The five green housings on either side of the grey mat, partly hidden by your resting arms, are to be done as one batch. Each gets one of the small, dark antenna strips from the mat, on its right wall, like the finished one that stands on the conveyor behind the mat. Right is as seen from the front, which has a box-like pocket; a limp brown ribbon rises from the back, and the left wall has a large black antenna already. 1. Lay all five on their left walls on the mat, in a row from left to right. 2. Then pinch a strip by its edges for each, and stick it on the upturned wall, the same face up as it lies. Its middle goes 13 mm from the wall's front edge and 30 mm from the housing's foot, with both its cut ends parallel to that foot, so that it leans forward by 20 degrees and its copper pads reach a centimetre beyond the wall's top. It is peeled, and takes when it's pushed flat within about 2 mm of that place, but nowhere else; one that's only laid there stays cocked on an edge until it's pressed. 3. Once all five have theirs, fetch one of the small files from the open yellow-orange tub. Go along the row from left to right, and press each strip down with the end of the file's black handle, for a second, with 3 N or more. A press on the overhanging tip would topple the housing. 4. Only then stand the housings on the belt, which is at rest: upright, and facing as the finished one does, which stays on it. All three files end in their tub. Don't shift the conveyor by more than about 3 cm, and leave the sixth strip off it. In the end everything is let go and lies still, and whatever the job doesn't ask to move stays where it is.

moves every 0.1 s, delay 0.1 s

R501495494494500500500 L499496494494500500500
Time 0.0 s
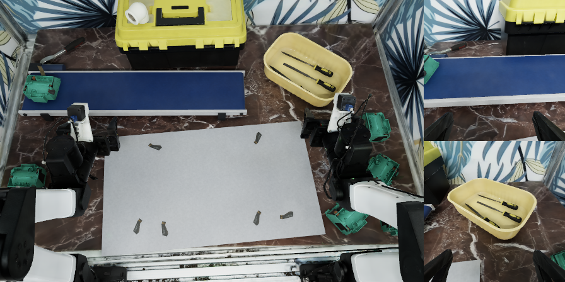C567 R571691354500535594600502499093 L424695351502534594600501497093

R501490489488499500500 L498492488487500500500
R505485483485500501500 L494486482484498499500
R510484482483501501500 L490484479483497499500
R515498474478501502500 L487498472477496499500
R516509468473501502500 L485510465472496498500
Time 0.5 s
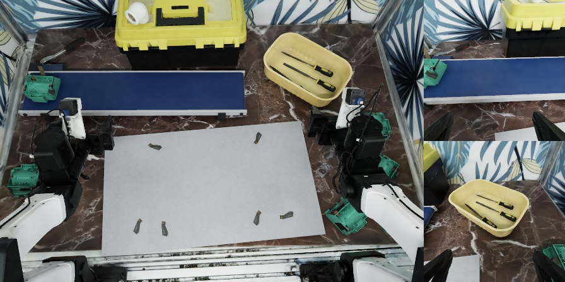C567 R574683351502543590600502497093 L422686347501541591600501499093

R517510464471501503500 L485511461471496497500
R516506463471500503500 L485508459471496497500
R517503461472500503500 L486503457470496497500
R517502460472500503500 L486500455470496497500
R516501459472500504500 L485498454470496497500
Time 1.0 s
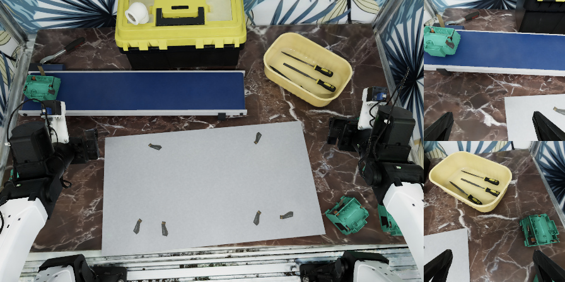C567 R583682341506567574600502490093 L415685336496566575600498507093

R516499459472500504500 L485497452470496497500
R516498460472500504500 L485496453471496497500
R516500461472500504500 L485494454472496497500
R508503469478499504500 L492500464478498497500
R506502471480499504500 L493501466479499497500
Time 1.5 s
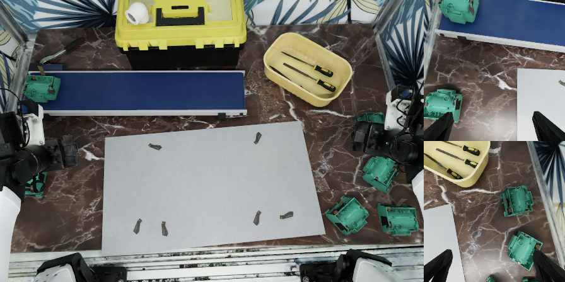C567 R594678331508585552599500484093 L407680323492585553599499516093

R505501473482499504500 L494500468480499497500
R508498476484500504500 L491495471482498497500
R505497481488500503500 L495495478487499498500
R503498482489499503500 L496496479488499498500
R502498484489499503500 L497497480489499499500
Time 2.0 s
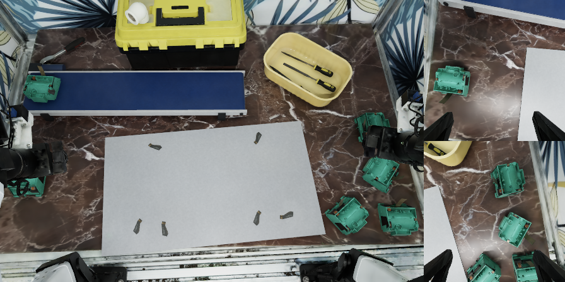C567 R598678324507593537598499483093 L404679315494593536598499519093

R504497486490500502500 L494495483490498499500
R504497487491500502500 L494495484491498499500
R504497487491500502500 L494495485491498499500
R505497487491500502500 L495495485491499500500
R505497488492500501500 L495495486492499500500
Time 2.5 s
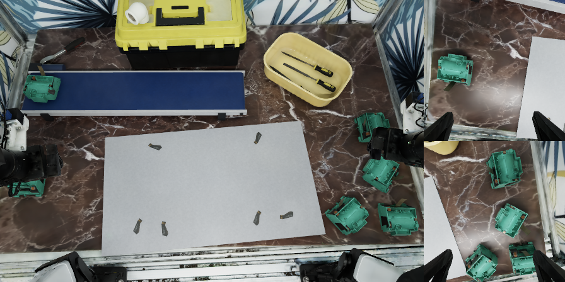C567 R600677321506596528598500482093 L402678311495596526598499521093

R503497489493500501500 L497496488494499500500
R500498491495500501500 L498497490495499500500
R499498493496500501500 L500497492496500500500
R499498494496500501500 L499497494497500500500
R499498494497500501500 L499496495
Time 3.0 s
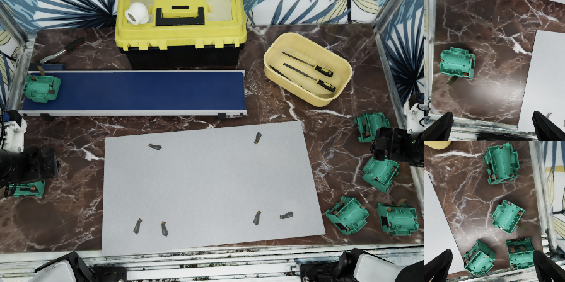C567 R601677320506596526598499481093 L402678309495597523598500521093

R499498495497500501500 L499496495
R500498496 L500497496
R500499497 L500499496
R500500498 L500500497
hold
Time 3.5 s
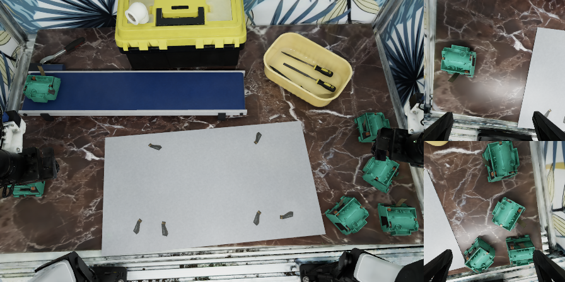C567 R601676319505597524598499481093 L402677308495598521598500521093

hold
hold
hold
L489509505494503500500
L479519509487506499500
L478521509486506499500
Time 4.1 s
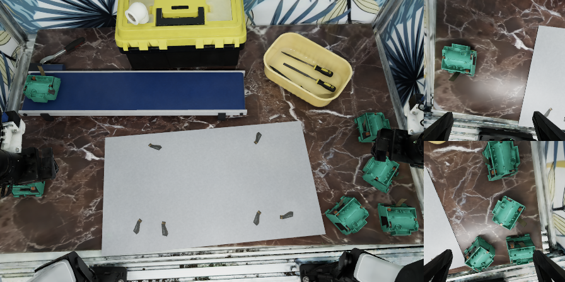C567 R601676319505597523598499482093 L399678309496599516598501520093

L476524509484507499500
L475522510485507499500
L477519510487506500500
L477523508484506499500
L479522505484507498500
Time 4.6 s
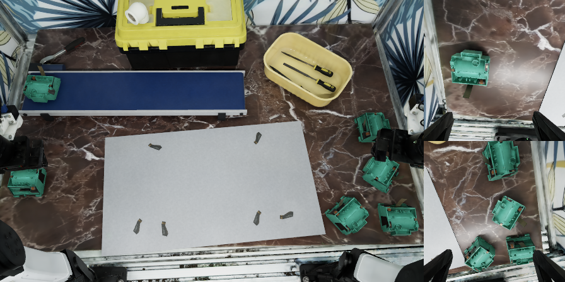C567 R601676319505597523598499482093 L389687314499600499599501514093

L478520507485506498500
L487515500489504498500
L492512497489504498500
L494509497490503498500
L493510499490503498500
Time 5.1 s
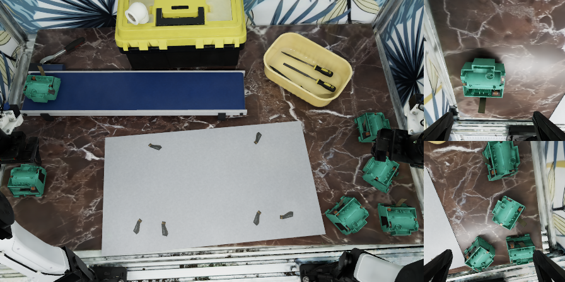C567 R601676319505597523598499482093 L381694319499599485600502508093

L494512497490502498500
L496510494491502498500
L497508495492502498500
L497507495492501498500
L498507495492501498500
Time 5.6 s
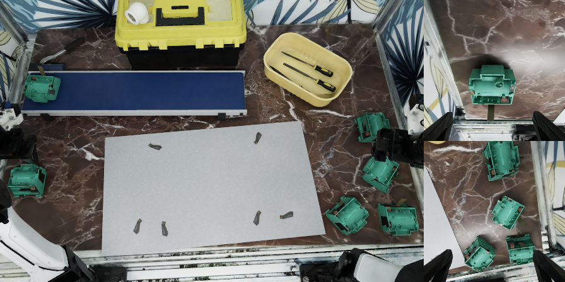C567 R601676319505597523598499482093 L377697321499598479600502505093

L498508495492501498500
L500506493493501498500
L502505492494500497500
L503503491495500497500
L504503491495500498500
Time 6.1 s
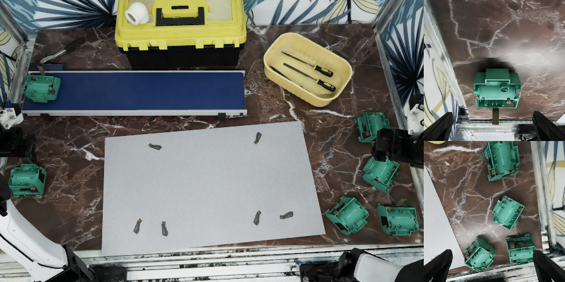C567 R601676319505597523598499482093 L376698321499597476600502504093

L504503492496500498500
L505503492496500498500
L504503493496500498500
L504503494497500498500
L503503496497500498500
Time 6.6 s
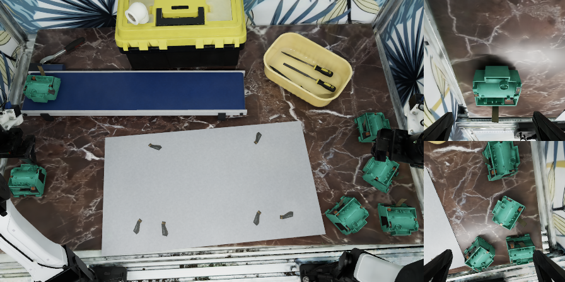C567 R601676319505597523598499482093 L376698320500597474600501504093

L502502497
L502501498
hold
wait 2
L500514497502500501500
L499528494503500502500
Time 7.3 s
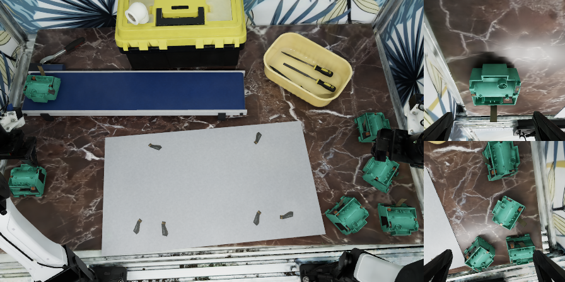C567 R601676319505597523598499482093 L377700319502596471600499504093

L498535492503500502500
L494530497506500503500
L490517506508500505500
L491510508507500505500
L491506509506500505500
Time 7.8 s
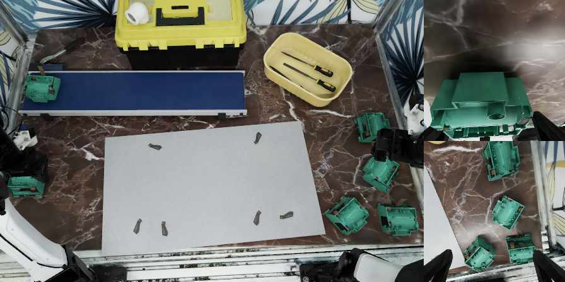C567 R601676319505597523598499482093 L380712312505595468600497505093

L492504507505500504495
L494503505504500503495
L494501506504500503492
L494500506504500503494
L494499506504500503492
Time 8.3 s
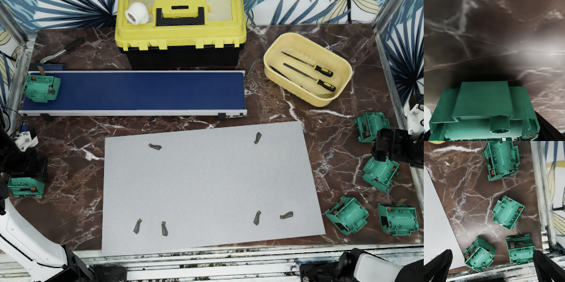C567 R601676319505597523598499482093 L379714313503595469600498504085

L495499505504500502494
L495499505504500502493
L496499505503500501495
L497498505503500501485
L498498504503500501487
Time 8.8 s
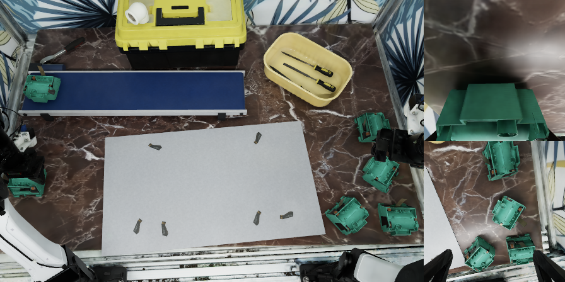C567 R601676319505597523598499482093 L378715313501595470600500504072

L499498504503500501490
L499498504502500501491
L499498504502499500491
L499482504
L499466504
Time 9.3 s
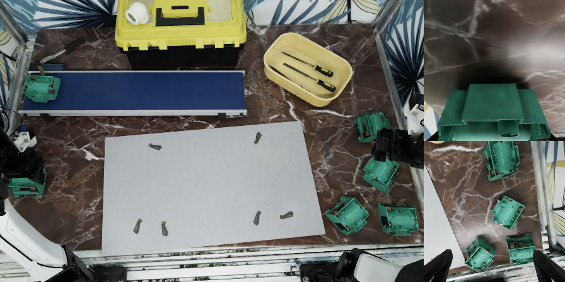C567 R601676319505597523598499482093 L378714313501596471600500504072

L499468503
L501476498
L504489491496500499490
L505496490495500498490
L504497492496500498490
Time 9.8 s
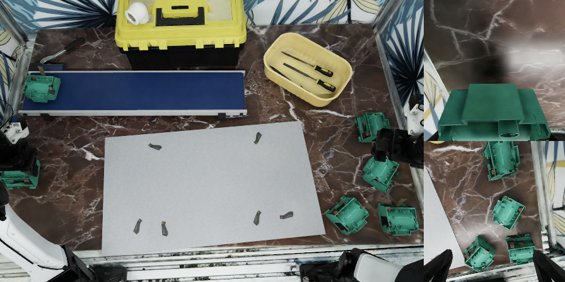C567 R601676319505597523598499482093 L377707316500597475600501504072

L503497493497500499490
L501498496
L500498498
hold
hold
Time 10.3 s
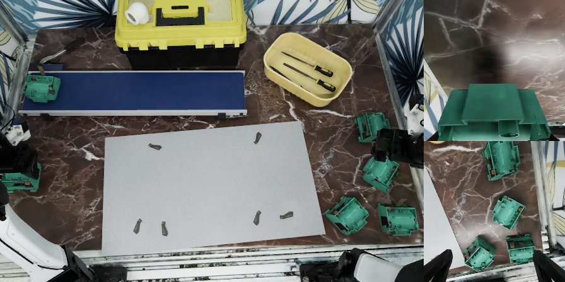C567 R601676319505597523598499482093 L378706314502596472600499504072

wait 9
L510499501500506501490
L521498500501513501490
L534501496500518501490
L544505495499522500490
L533508496499517500490
L531510496499517500490
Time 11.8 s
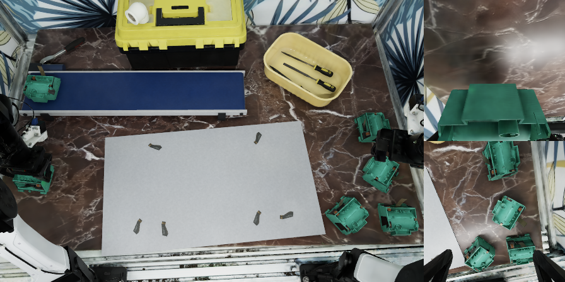C567 R601676319505597523598499482093 L390705312496596473599500485072

L531511496499518501490
L526510496499515501490
L528510498500516500490
L523510499500514501490
L523511497500513501490
